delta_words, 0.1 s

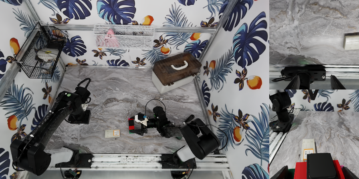R 5 834 312, -97 25 0, 0 0 100, 80. L -271 776 302, -2 100 -5, 100 2 -1, 49. Camera 946, 2 82 57, 100 -2 0

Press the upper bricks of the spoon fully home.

R left 1 down 3 away 3 cw 1 close 2 L right 0 open 1
